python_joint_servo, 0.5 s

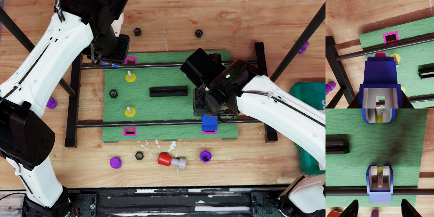R joints 43 93 71 -60 6 43, 246 -104 103, 17 1 -99, -1 -100 -1, 57. L joints -25 113 106 -78 -5 -12, 367 153 155, 14 3 -99, -21 -98 -6, 42. Camera -7 3 846, 32 3 -95, -1 -100 -3
right.servo_j([0.759, 1.624, 1.231, -1.050, 0.103, 0.745])
right.gripper.move(0.057)
left.servo_j([-0.441, 1.964, 1.857, -1.353, -0.088, -0.206])
left.gripper.move(0.042)

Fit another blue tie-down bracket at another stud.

left.servo_j([-0.449, 2.249, 2.168, -1.431, -0.025, -0.444])
left.gripper.move(0.030)
